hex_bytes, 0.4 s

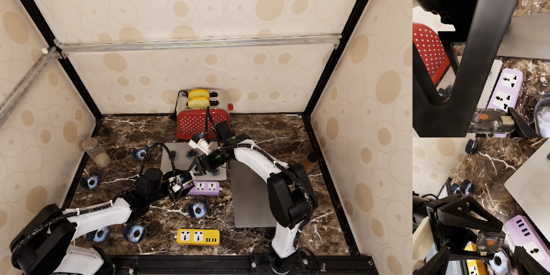R -73 736 410, -82 55 -16, 35 71 61, 76. L -97 779 393, 70 45 56, 41 39 -83, 57. Camera 903, -3 79 61, 100 3 0

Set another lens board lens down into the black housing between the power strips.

7FD7FB87A7F97FC80B3187FF7F580080580C7FF822
